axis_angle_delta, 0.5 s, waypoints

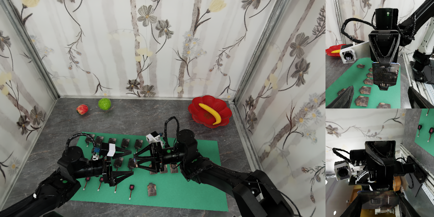R 209 33 245, -20 98 -5, -9 -7 -99, 51. L 206 68 233, 23 -97 -7, -97 -24 10, 83. Camera -99 -41 874, 67 -1 -74, 3 -100 4

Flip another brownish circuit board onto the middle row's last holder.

right position: -0.1 0.8 1.6; rotation: 0.59 -0.81 0.00 5.2; gripper: 4.0
left position: -0.2 -0.9 1.9; rotation: -0.42 -0.88 -0.22 5.9; gripper: 5.6
